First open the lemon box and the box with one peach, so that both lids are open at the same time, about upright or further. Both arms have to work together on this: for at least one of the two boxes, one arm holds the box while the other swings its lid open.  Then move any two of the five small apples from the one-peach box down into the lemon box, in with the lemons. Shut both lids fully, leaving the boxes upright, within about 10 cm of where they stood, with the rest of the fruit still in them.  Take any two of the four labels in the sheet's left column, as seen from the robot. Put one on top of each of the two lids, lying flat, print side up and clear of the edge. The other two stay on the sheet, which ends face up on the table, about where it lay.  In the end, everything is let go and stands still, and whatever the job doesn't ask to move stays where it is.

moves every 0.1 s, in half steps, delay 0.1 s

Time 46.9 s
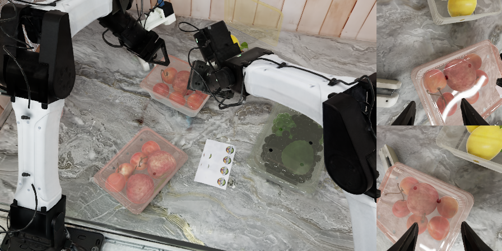C557 R511656381479579557596529496058 L482657401554584507559469425056

L500516498
L500514498
L500508498
hold
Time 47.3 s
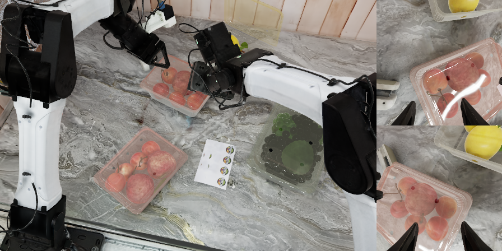C557 R511657381479579557596528495058 L482659401554584506559468426056

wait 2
R495500503 L505498497
R489500506 L509498494
R485498509 L513496493
R482494512 L517494493
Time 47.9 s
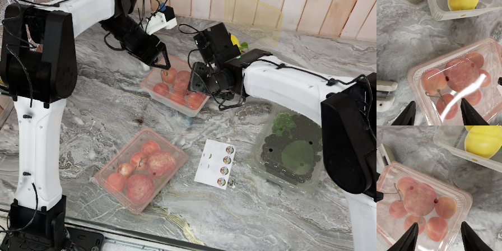C557 R511657381480580557596528495058 L483660400554584505558467425056

R480490512 L517490495
R479492508 L515488493
R476490505 L513486493
R476490503 L511486492
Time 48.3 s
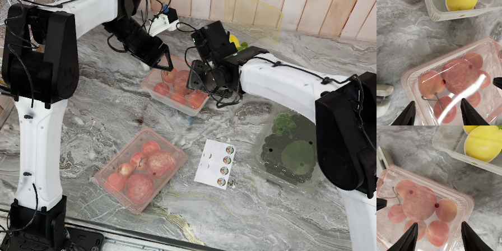C557 R511658383482580557596527493058 L484661400554584505558468425056

R476490501503496504500 L510484490
R475490499503496504500 L510484490
R476490501503496504500 L510484490
R475490499501494506500 L510484490
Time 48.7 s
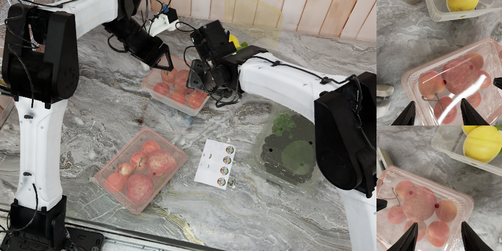C557 R511658383483580557596526492058 L484661400554584506558468426056

R476490501501494506500 L510484490
R480490500501494506500 L510484490
R480490500503494505500 L508484490
R480492500503496505500 L509484492
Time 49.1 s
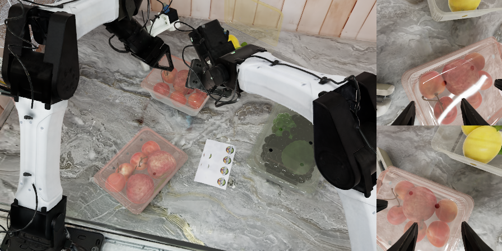C557 R511658384484580557596525492059 L484661400552585507560469426056

R482492502503496505500 L511484494499502494500
R484492501503496505500 L511486494499504494500
R486492503503496505500 L511488494499504494500
R486492503503496505500 L511490496499502494500
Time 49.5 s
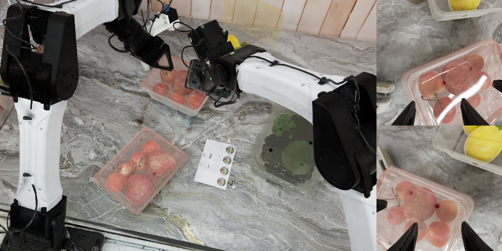C557 R510658383483580557596525492059 L484660400552585507560469427056

R486492503503496505500 L509490496499502494500
R486492503503496505500 L509490496499502494500
R486492503503496505500 L509490496499502494500
R488492502503496505500 L509492496499502494500
R488492502503498505500 L509492496499502494500
R488492502503496505500 L509492496
R488492502503496505500 L510492498
R488492502 L510494498
R488492502503498505500 L510494498
R488492502 L508496498
R488492502 L510496498
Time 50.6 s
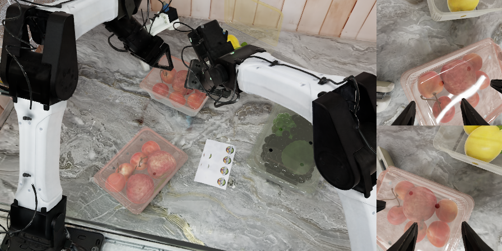C557 R510658383483580557596525492059 L484660399552585507560469427056

R488492502 L508496498
R488492502 L508496498
R488492502 L508496498
R488492502 L508496498
R488492502 L508496498
R488492502 L508496498
R487492505 L511498496
R487492505 L513500493
R484486503505496503500 L513496495503502493500
R484480503509496502500 L513494495505502493500
R484474501512498500500 L511492496508502490500
R485468499516498497500 L512494498512502489500
R485464499521498494500 L510494498516502489500
